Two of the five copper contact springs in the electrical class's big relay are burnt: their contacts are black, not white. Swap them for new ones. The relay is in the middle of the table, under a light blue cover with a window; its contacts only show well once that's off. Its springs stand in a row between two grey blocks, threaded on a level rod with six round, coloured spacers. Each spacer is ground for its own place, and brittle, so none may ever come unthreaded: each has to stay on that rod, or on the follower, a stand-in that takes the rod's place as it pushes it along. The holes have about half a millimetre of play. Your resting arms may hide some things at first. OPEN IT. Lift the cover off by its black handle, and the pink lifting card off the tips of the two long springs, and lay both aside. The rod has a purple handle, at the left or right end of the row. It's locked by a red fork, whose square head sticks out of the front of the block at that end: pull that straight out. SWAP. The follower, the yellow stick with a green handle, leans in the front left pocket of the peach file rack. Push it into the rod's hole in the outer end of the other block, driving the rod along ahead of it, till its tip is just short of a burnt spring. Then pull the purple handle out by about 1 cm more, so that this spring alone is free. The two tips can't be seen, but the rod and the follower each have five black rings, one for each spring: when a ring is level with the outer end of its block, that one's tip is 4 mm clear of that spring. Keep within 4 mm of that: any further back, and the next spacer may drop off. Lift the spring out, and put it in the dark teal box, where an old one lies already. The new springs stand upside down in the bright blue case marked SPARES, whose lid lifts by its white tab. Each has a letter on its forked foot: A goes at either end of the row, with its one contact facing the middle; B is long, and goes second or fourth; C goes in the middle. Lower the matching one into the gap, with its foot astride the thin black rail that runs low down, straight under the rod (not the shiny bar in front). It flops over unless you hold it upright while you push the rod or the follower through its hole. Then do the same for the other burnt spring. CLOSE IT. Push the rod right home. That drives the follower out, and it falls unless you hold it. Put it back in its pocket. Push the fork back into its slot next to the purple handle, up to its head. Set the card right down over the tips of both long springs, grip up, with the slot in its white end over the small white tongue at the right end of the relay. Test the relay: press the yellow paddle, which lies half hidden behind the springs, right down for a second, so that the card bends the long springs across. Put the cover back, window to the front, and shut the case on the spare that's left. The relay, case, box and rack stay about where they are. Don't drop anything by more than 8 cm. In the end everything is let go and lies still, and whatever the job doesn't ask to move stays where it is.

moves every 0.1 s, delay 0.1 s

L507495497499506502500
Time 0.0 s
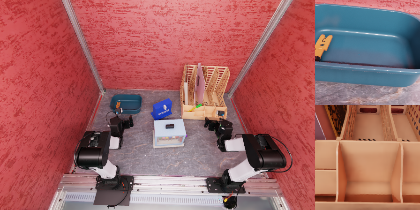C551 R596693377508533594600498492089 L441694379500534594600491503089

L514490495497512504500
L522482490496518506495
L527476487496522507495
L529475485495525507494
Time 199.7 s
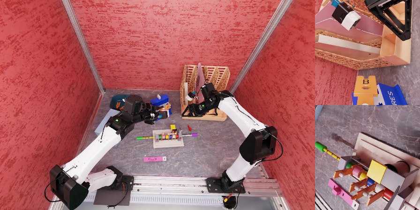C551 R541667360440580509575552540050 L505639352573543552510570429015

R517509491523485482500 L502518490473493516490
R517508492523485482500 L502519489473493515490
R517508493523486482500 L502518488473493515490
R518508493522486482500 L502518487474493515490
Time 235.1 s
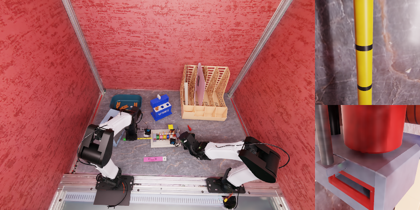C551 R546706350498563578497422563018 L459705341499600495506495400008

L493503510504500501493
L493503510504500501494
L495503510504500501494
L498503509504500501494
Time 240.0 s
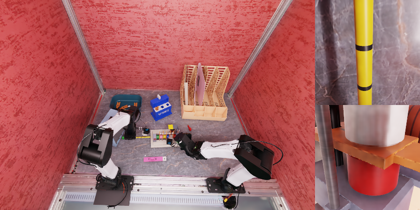C551 R541706350499563578496422563018 L457706343498600498506498400008

R498500500
R498500500
R498500500
R498500500
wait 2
R497500500
R495500500
R495500500
R496499501
R496499500
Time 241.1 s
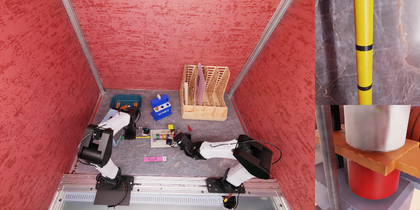C551 R541706350500562578496422562018 L457706343498600498506498400008

R496500500
R496499501
R496499500
R496499500
R496499500
R496500500
R501500500500500500500 L500485501
R506501500500501499500 L499470501500498499494
R507501499 L500470502
R507501499 L510467503502494496494
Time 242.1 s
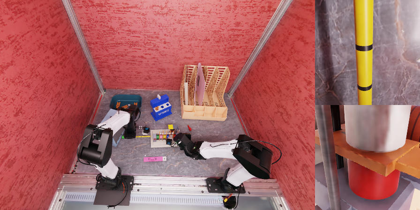C551 R541706350500562578496422562018 L457702344498600498506498400008

R506501499 L518467501503489493494
R506501499 L521468502503488492494
R506501499500501499509 L528471505505484491494
R506501499500500499509 L533476507504480490494
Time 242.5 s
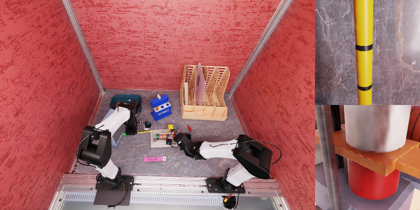C551 R541706350500562578496422562019 L462694346503600499514499401008

R507501499500501499517 L538479507504476488494
R508502498500501498512 L540478509504474487494
R508502498500501498507 L541479508502473486494
R507501499 L542478509501472485494
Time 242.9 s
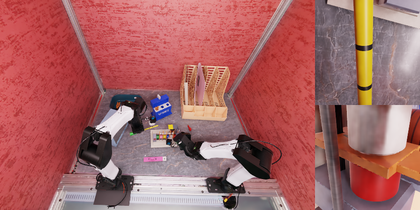C551 R541706349499562578495422562037 L472689346512599502533498406008

R507491491501502499500 L543477508500472485494
R507481481502503499500 L543478506498473485494
R504475470504500499500 L542479504496474485494
R503476463506497498500 L540481502495475486494
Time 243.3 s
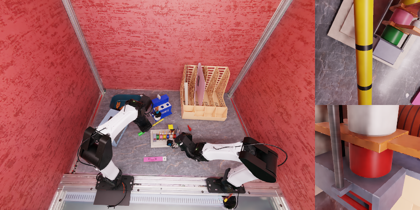C551 R541702346497561579496421561038 L485684346523597504554491416008

R507487470505497496500 L532484503496480489494
R505490471508494497500 L533482502495480488494
R500487471511490498500 L536479501495479487494
R499489478510492499500 L529482502497483489494
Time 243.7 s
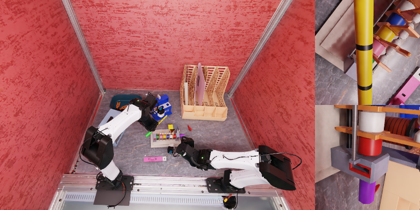C551 R539696335489555582490417555038 L494680345531595503568480429008

R493483482512490502500 L532480500496483489494
R489480484514488503500 L533477499494481488494
R487478480516483502500 L528478498495482490494
R484475480516482503500 L519482496495483492494
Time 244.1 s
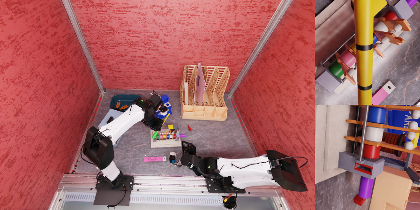C551 R537693327476547585484412544038 L502675342538592502576470442008

R482473484517481504500 L510489500498488495494
R481473486517480504500 L506491503500492496494
R481472491518480504505 L505491504502495497494
R479470492518478505505 L505491504503497497494
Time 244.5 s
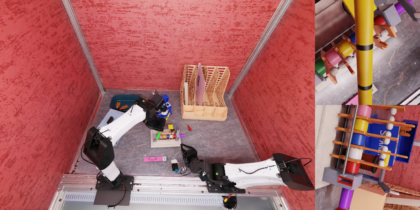C551 R533687322458533584478406526039 L505674341540592501581465453008

R478467494518477505500 L505491504504498497494
R478465496519476506500 L504491504504499497494
R477467499519476505500 L504491505505500497494
R475471499519474504500 L503491505504500498494
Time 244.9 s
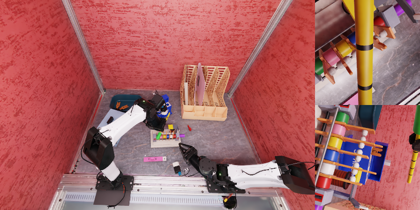C551 R530681322441520578477403507042 L505674341541591501582464455008

R474470501518475504500 L502492504504500498494
R475468501516476505500 L501494502
R477467500514479507500 L500497501
R479469497512482507500
